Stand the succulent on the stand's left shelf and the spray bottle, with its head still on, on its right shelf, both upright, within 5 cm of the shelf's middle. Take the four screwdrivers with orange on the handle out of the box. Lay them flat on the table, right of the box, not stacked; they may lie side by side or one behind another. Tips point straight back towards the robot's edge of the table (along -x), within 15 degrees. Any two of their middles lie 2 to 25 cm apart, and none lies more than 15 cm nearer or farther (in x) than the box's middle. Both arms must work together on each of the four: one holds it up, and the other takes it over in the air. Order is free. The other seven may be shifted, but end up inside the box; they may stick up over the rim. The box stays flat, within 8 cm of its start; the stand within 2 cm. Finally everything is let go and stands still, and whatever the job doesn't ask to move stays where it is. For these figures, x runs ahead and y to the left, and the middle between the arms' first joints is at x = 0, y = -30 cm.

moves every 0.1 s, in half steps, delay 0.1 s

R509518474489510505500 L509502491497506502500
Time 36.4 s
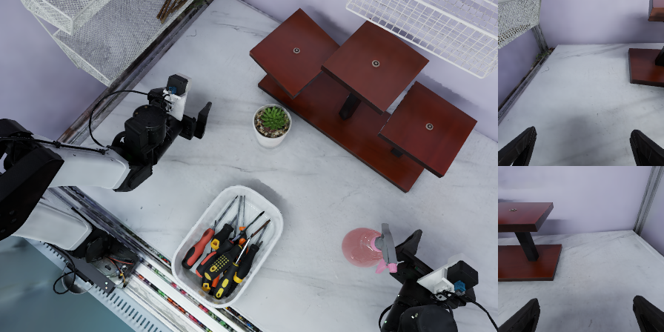C571 R597659262562519576577501437091 L469667350536536586590510459092

R519534450481520511500 L514506482494510502500
R524540409473536517500 L525502470492516503500
R530538376469550519500 L537494459491522501500
R497532365473548517500 L543490453491526501500
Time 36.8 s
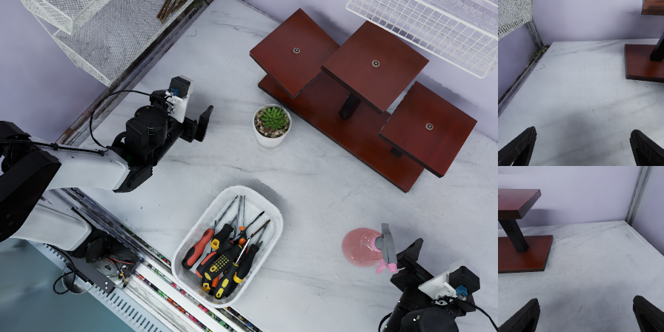C571 R599661253569529567570498429091 L472667347540538583588509453092

R467532364476540515500 L543494453490528503500
R440532371477534509500 L541498451490528503500
R427526380479534505500 L543500453490528503500
R417516404485534496500 L545496453491528501500
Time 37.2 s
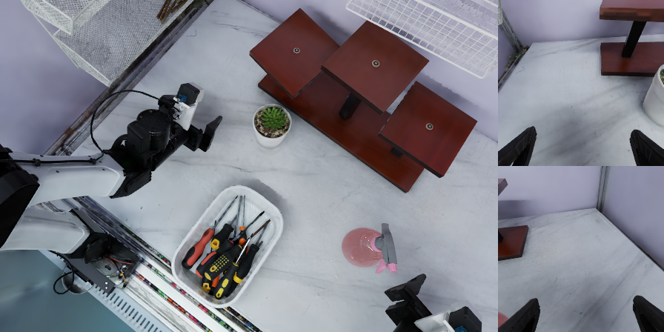C571 R590660236577532555559497420091 L479666339551542575581507441092

R415516418489536488500 L546494455491528501500
R412524442487532482500 L546492455493528500500
R416524454487530475500 L549490458494528499500
R421504485499528474500 L549488458494528499500
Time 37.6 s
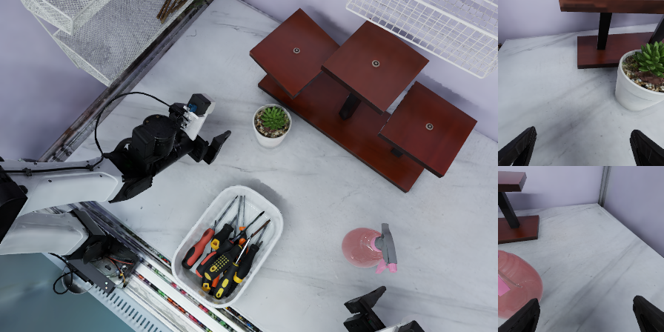C571 R570664232578535552559488420091 L485667332560546565572504431092

R422480514517526476500 L552488459496528498500
R426478545534526486500 L552486459496530498500
R419486572543520492500 L550486457496528498500
R421492585540514494500 L545486463496526498500
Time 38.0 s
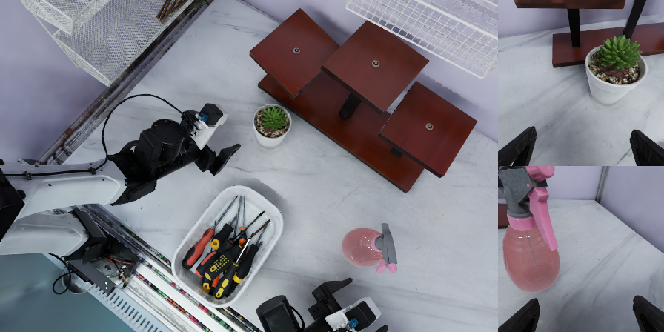C571 R556667240584529545551486415091 L491667325568549555562501422092

R436494582534510493500 L543486467497524500500
R470482548527508493500 L533486477499518498500
R485480528516504491500 L526488484502514499500
R497480510506500488500 L517490493502508499500
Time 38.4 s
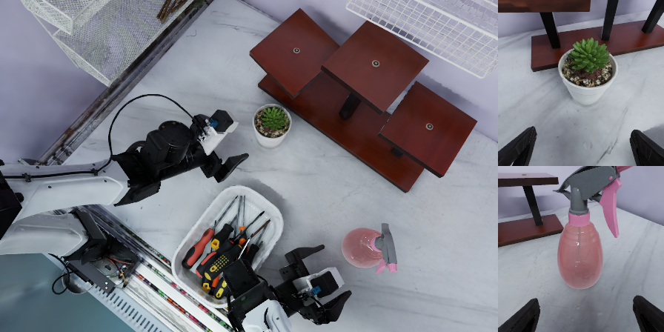C571 R547669253586525544545503411091 L496666321573549547555499416092

R500482500500498486500 L513492498
R503482498497498485500 L510492500
R503482498496496483500 L510492500
R503482498494496485500 L510492500
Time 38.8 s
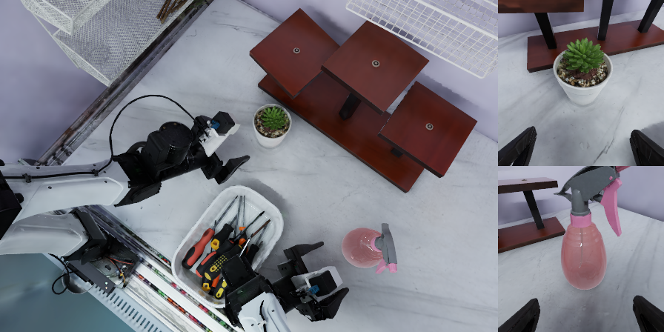C571 R546669253587524544544505410091 L496667320573549547554500416092

R502482496494496485500 L510492500
R502486496494496487500 L508492501
R502490496496496491500 L506496501
R503494498495498493500
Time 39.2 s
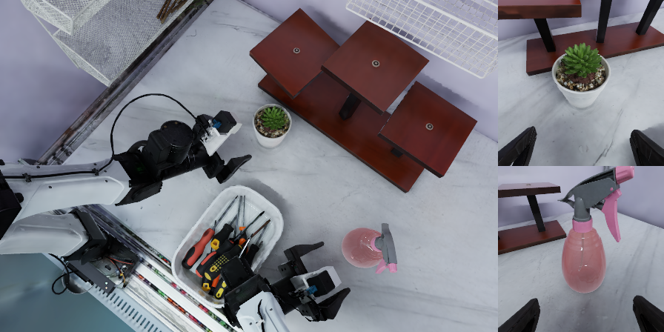C571 R546667253587520545545502411091 L498665320574548546553500415092

R503498498
hold
hold
hold
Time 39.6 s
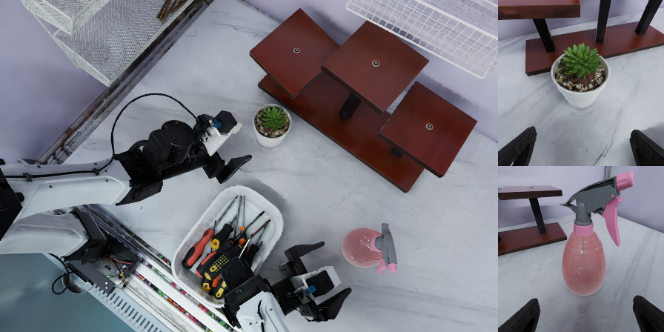C571 R547666253587519545546500411091 L498666320574549546553500415092

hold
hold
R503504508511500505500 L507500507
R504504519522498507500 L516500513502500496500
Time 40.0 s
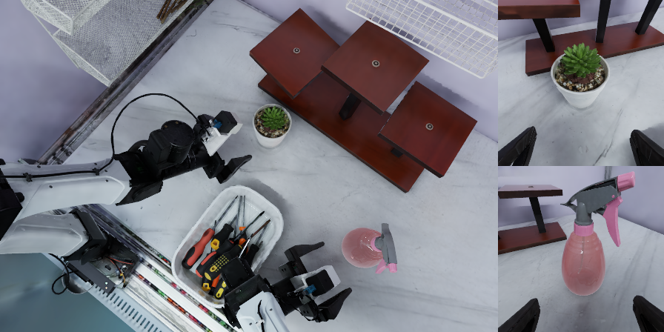C571 R547667253587519545546499411091 L498666320574549546553500415092

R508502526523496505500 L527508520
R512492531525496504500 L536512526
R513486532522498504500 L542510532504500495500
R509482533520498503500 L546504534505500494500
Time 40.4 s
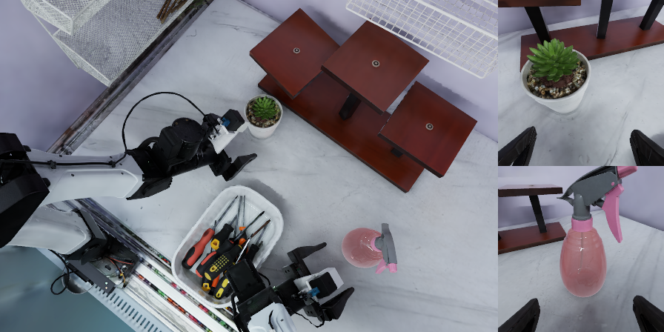C571 R549669253586517548549502413091 L502671324573551545552500415092

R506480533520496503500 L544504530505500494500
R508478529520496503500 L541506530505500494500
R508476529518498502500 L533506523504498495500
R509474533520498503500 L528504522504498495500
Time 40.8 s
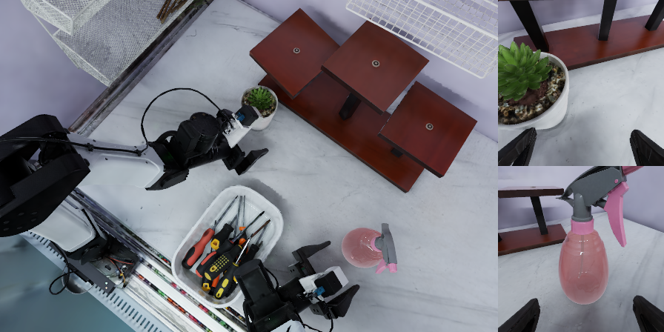C571 R552670254585515550551501414091 L509674328574551545552500415092

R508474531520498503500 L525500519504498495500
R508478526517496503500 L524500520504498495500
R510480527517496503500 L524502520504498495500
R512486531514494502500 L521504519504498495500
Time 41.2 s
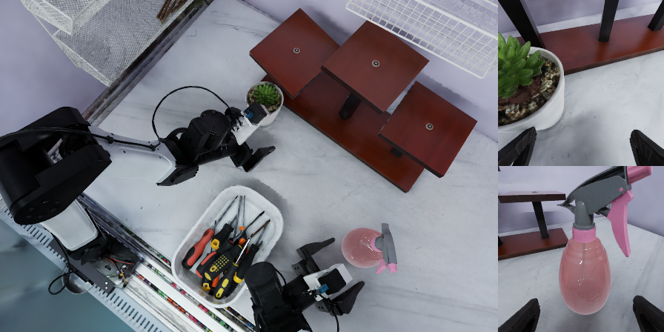C571 R554669256585512551552501414091 L512676330574551544551500414092

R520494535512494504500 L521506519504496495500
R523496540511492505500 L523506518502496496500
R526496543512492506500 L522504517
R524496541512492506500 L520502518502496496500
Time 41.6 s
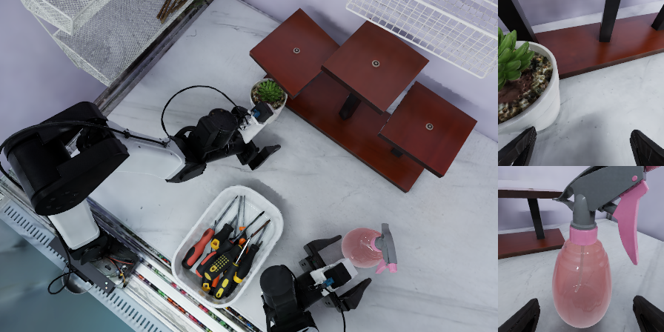C571 R559671258586511550551496414091 L516678332574551544551500414092

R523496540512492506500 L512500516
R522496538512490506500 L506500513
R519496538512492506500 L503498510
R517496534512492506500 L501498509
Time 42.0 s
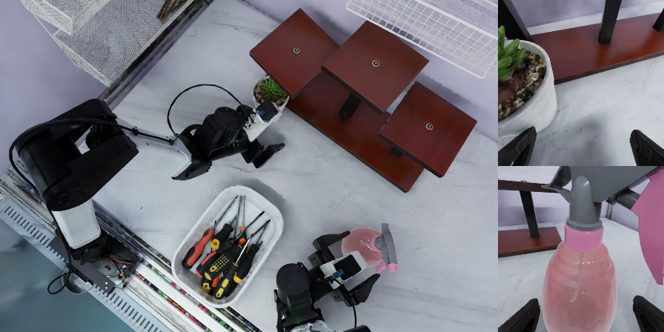C571 R564673260586512549550493414091 L518679333574550544551500414092

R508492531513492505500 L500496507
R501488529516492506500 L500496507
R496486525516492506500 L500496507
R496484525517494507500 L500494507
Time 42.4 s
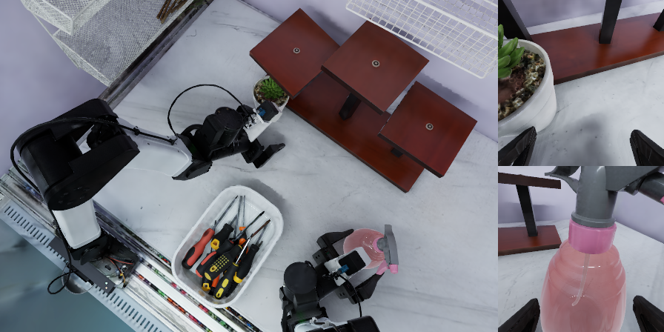C571 R566674261586512550551491414091 L518679333574550544551500414092

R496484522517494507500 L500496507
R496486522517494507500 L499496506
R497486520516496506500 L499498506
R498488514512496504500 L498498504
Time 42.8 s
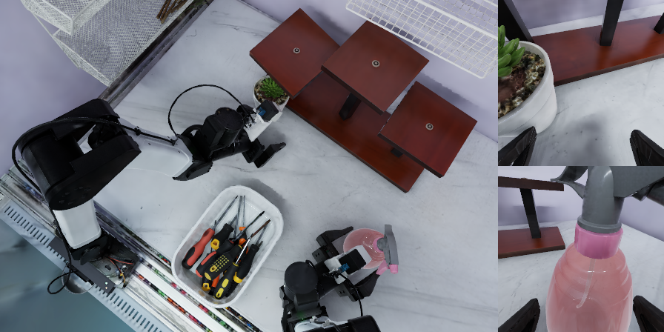C571 R565673263585512551552495415091 L518678333575549545552499414092

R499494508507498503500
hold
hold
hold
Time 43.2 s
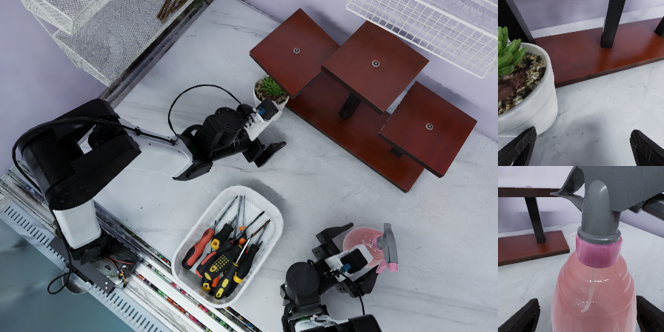C571 R565672264584511553553499415091 L518678333575549546552500415092

L489482495507496490500
L480460492516492481500
L450450491522486469500
L432438497528482460500
L430442522529480458500
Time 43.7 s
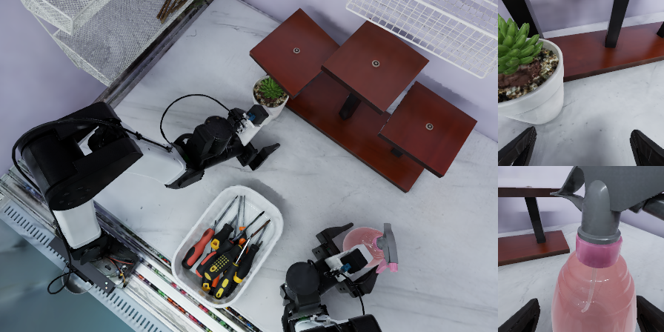C571 R565672264584511553553499415091 L511678331575541552557501418092

L438450554528480460500
L451474559519482475500
L462498539508488487500
L482496513504496492500
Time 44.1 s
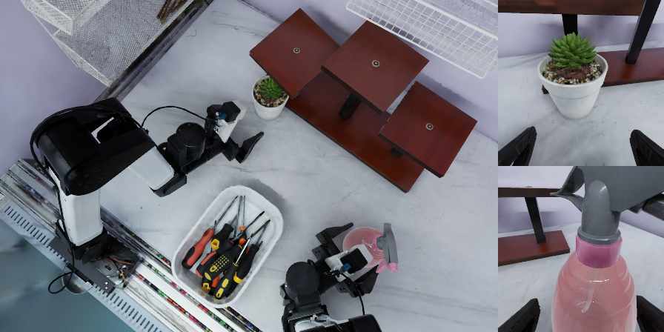C571 R565672264584511553553499415091 L502675339573525564566501425092

L491498501
L493502497
L492506496
L492508496
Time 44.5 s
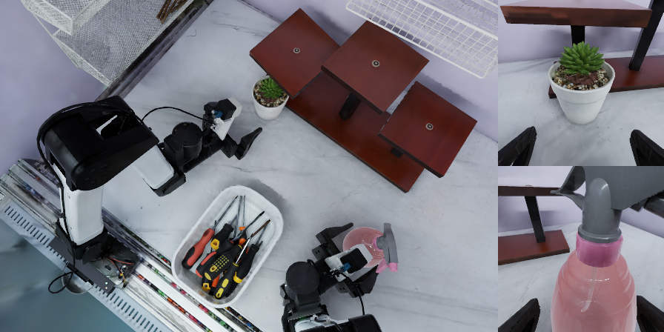C571 R565673264584511553553498415091 L502673340573521565566500425092

L492512496
L493510497
L496508498
L498506497
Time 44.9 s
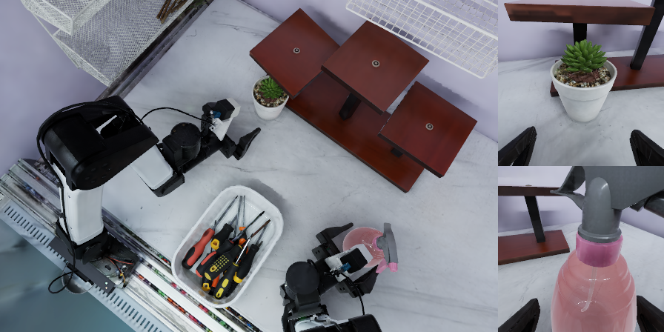C571 R565673264584511553553498415091 L501674340573522565567500426092

L500504497
hold
hold
hold
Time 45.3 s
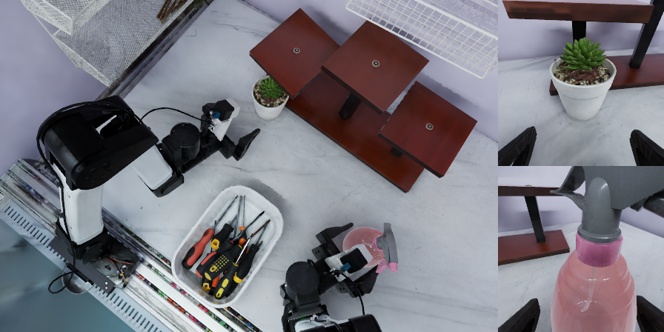C571 R565673264584511553553498415091 L501675340573522565566500425092

hold
L509504509
L518506519502500499500
L537510535
L551510547505500497500
L550506546
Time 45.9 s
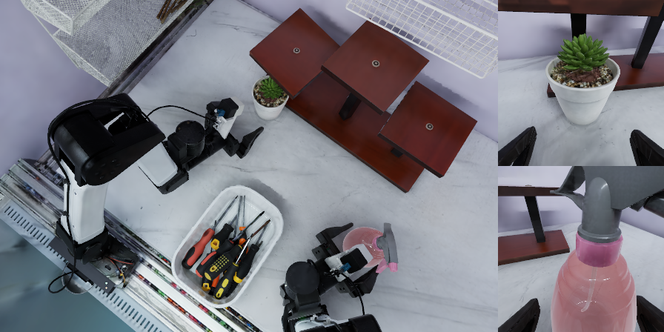C571 R565673264584511553553498415091 L506676344573521565566500425092

L542508539
L536506531
L536504531
L534504527
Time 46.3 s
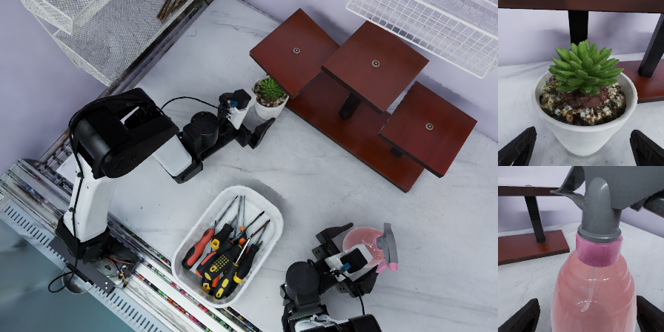C571 R565673264584511553553498415091 L512677350574519565566500425092

L532504524
L524504517
L519502513
L513502508
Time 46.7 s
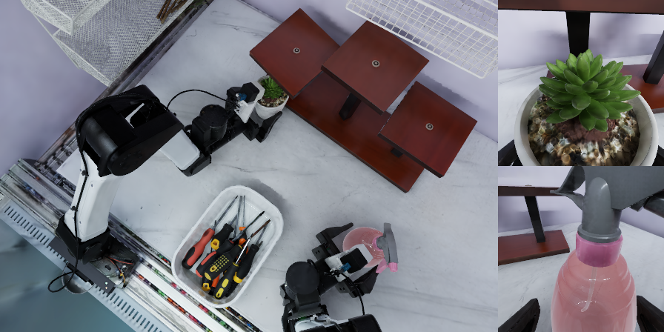C571 R565673264584511553553498415091 L515677353574519565566500425092

L510502503
L507502503
L507500503
L507500503
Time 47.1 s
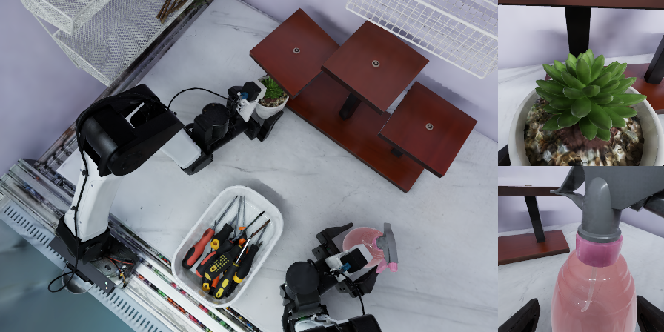C571 R565673264584511553553498415091 L516678353573520565566500425092

L507498503
L506498501
L504498499
hold
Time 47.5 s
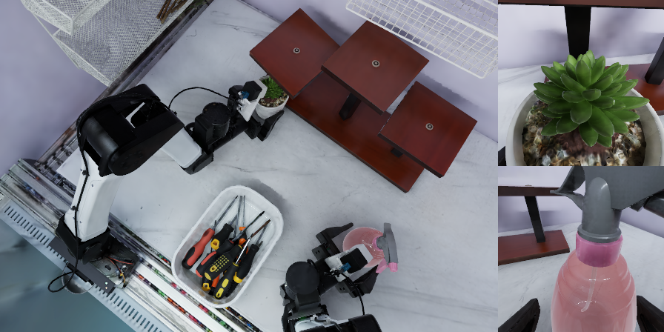C571 R565673264584511553553498415091 L516678354573520565566500425092

hold
R503500493500500500475 L501500502502500499472
R506500488500500500475 L500500500502500499472
R506500488500500500487 L500498500502500499485
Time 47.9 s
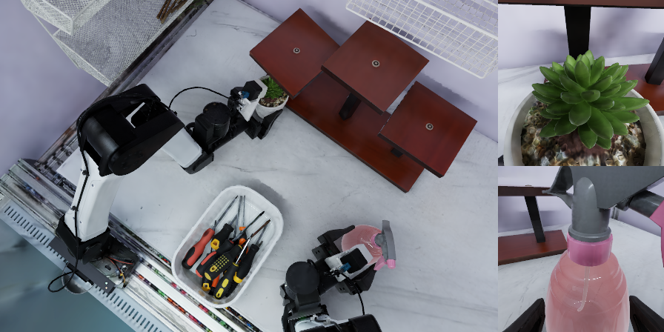C571 R565673264584511553553498415076 L516678354573520565566500425080

R506498491500500500490 L500498500502500499485
R503482500493492500490 L487492489502500496485
R500466507487484499490 L478486479
R498422521486470500490 L456482458
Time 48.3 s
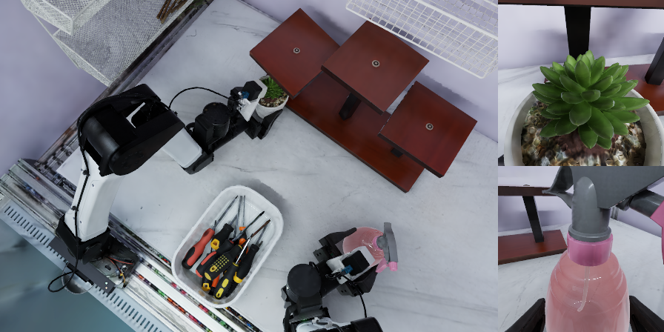C571 R566670263583512554554498416076 L515678353574519565566500425080

R495394535484458502490 L438478443500500500490
R493378549484438502490 L425454433493500507490
R488386560481420501490 L424428431490500510490
R485392569482410498490 L448382451495500506490
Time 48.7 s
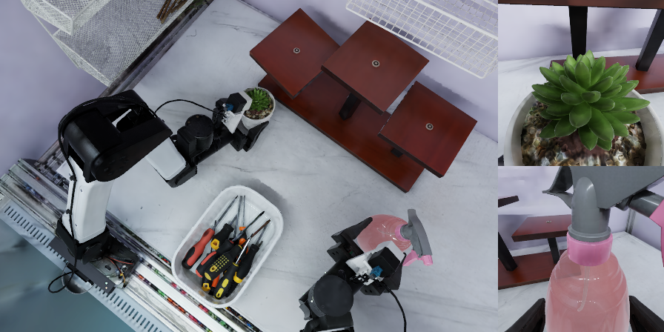C571 R569646267571511570570504429076 L504675342572526564566500425080

R480388575484404499490 L472352474
R485384582492406496490 L493342493503500498490
R490380586500408493490 L500352500502500499490
R506420601500422493490 L517342517507500495490
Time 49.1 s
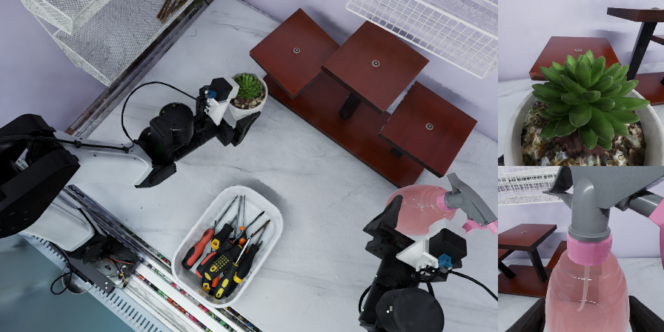C571 R576623277543509590590504456076 L502648340574519565566500425080

R516456613498434494490 L527330528512500489490
R525498625495442496490 L549374551512500489490
R531510623496446498490 L566418569510500493490
R540500619502452496490 L579472584507500495490
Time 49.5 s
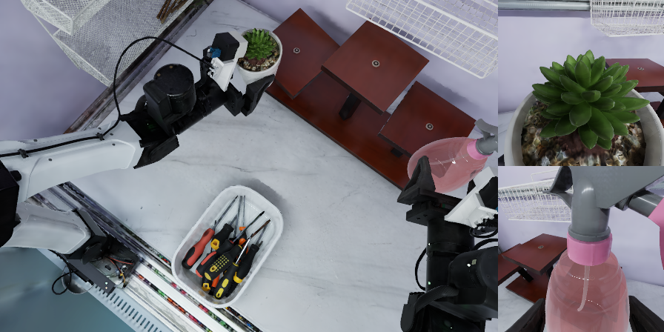C571 R585621296520512597598505479076 L510624348575509566566501425080

R546492614507456493490 L584502590
R539496593509470491490 L568506575506500498490
R529508572509482491490 L552492559508500494490
R513520550507488493490 L534486542511500492490
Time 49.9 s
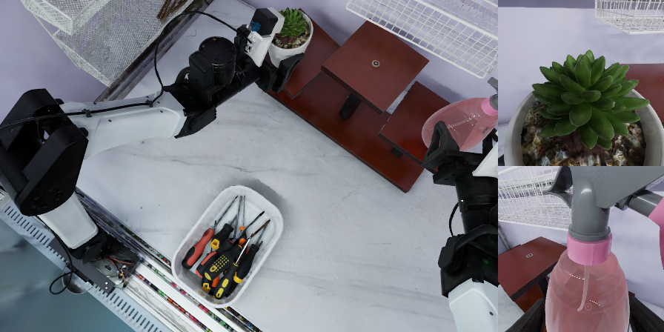C571 R595624311507511599600506492076 L524632361574514566566501425080

R510520542509492491490 L526484533510500490490
R505514531510492490490 L515482521512500489490
R501508522510494490490 L506480515512500489490
R498502514510494490490 L501480509510500490490
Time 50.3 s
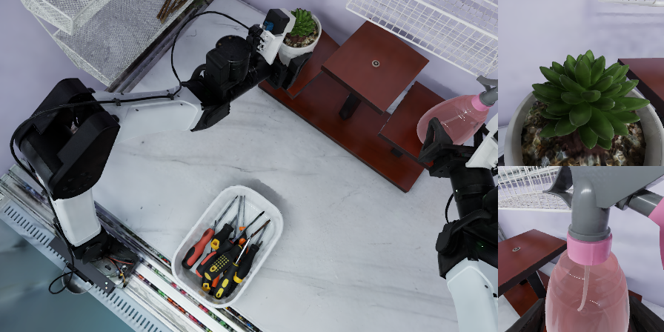C571 R597631315506513599600506493076 L528637365574513566566501425080

R495500511510494490490 L497488507510500493490
R494504509509494491490 L496490505508500494490
R494512509505494494490 L495494503505500497490
R493514507504494495490 L495494503
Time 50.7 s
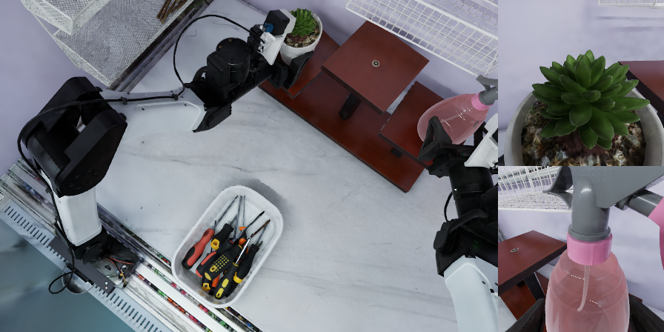C571 R597630316506510599600505493076 L528637365575510566566501425080

R495512506503494493490 L494494502
R492510506503494493490 L494494502
R493510505504494495490 L494494502
R493510505502494496490 L494494502
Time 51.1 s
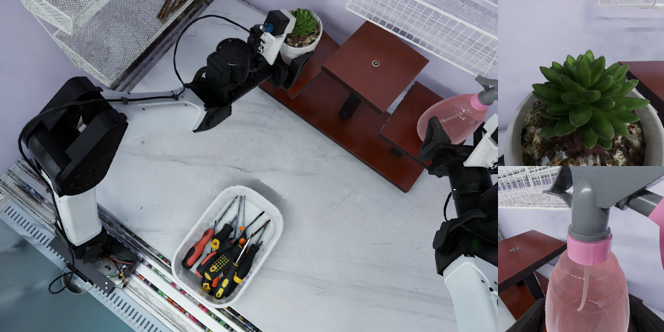C571 R597630316506510599600504494076 L528637365575510566566501425080

R493512505502494496490 L494494502
R495512503 L494494502
R497508502 L494494502
L497494502
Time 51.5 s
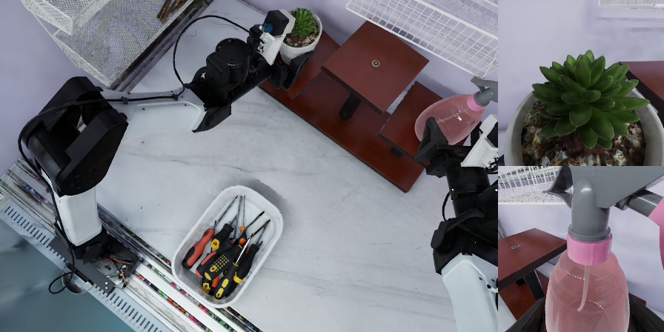C571 R597632317504509600600503496076 L528637365575510566566501425080

L498494501
L500494500
L499496498
L500494497
L502496499
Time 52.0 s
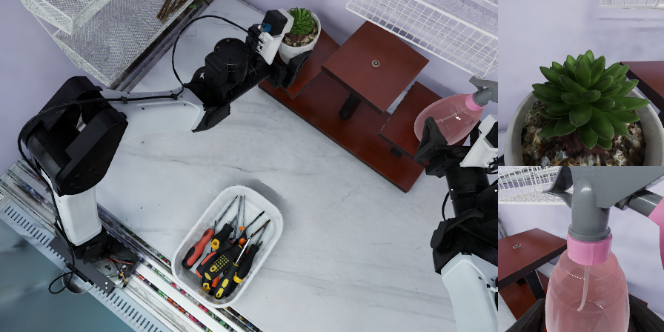C571 R596632317503508600600503497076 L527637365574509566566501425080

L500496500
L500494500
L500496500
L500496500
L500496500
L500496500
L500496500
L500496500
L500496500
L500496500
L500496500
R500500500500502500516 L500496500502500499514
R500500500500502500516 L500496500502500499512
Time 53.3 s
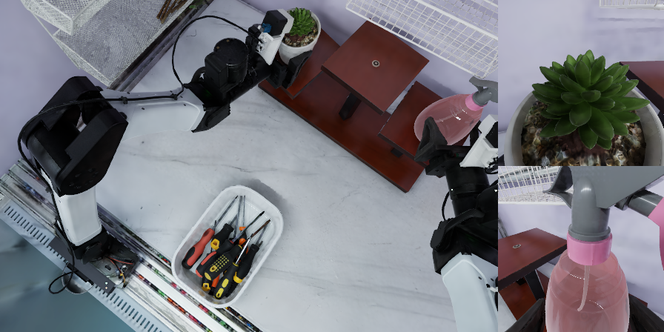C571 R596632317503509600600503497080 L527637365575509566566501425081

R500500500500500500511 L500496500502500499510
hold
L500508500
L500508500
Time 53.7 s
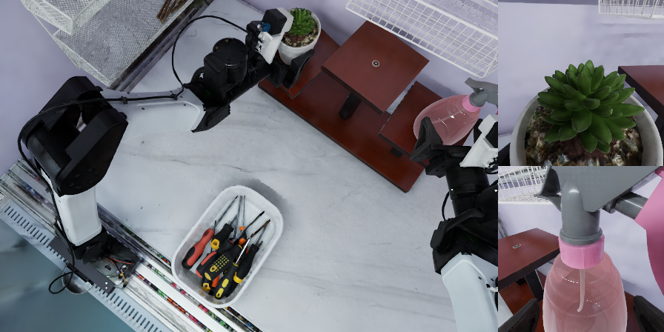C571 R596632317503508600600503497090 L527635366575507566566502425091

L500508500
L500508500
R495496476 L479504481
R492492454502498499500 L459498463
R491486411 L424496427498498501500
R489452380508500494500 L403476404500494500500
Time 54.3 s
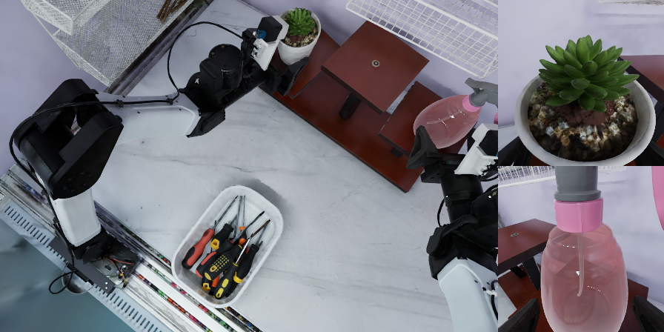C571 R596640311504515599600506495090 L522639360574512566566502425091

R468434375510498473500 L412500372483492522500
R447436388509496454500 L432532352465488544500
R420460407503492434500 L455546336457490557500
R406486419497492423500 L457568332452488563500
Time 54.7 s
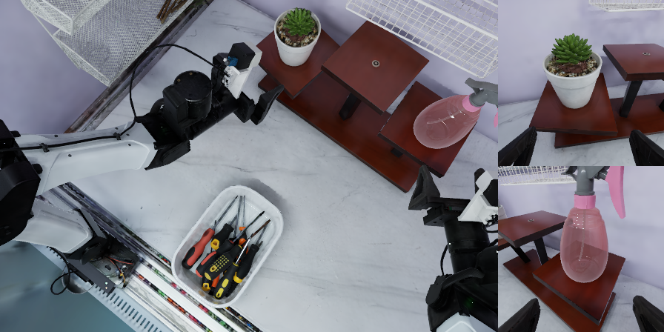C571 R591635290507513599600492494090 L512633337573524564566503425091

R399498427494492416500 L446582337453486568500
R399502430492492413500 L442576342453484568500
R408502428492496410500 L443552344456484563500
R411506426490498409500 L444536341457484557500
